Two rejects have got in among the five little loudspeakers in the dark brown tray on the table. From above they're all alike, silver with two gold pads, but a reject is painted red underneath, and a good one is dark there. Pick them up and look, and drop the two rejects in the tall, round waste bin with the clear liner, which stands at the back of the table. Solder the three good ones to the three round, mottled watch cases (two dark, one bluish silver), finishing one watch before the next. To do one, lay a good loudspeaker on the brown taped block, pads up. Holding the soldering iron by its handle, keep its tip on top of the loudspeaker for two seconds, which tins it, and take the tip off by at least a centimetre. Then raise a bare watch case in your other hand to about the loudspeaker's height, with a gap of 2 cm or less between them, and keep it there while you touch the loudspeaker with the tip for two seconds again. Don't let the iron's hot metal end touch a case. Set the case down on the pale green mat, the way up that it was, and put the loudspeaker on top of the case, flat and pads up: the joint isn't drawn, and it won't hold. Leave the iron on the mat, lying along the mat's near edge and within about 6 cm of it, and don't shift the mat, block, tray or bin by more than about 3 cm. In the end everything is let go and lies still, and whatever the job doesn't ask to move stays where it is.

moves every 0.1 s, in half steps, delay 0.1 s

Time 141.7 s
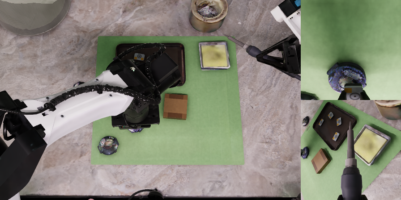C572 R556684334424563518559555559018 L489708302501600501600499505017

L490500501500492500500
L489506499499494502500
L489510497497494503500
L489508497497494505500
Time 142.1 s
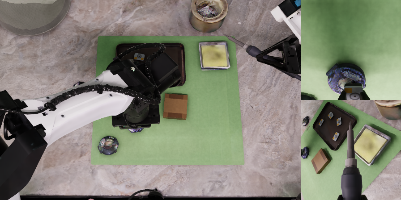C572 R556684334424563518559555559018 L489709303501600501600499506017

L489504499499494502500
L492498500500494500500
L492494500500494500500
L492494500500494500500
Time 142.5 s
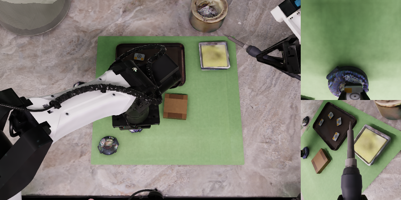C572 R556684334424563518559555559018 L488710302499600500600501506017

L492494500500494500500
L492494500
L493494498
L496494499
L499492498
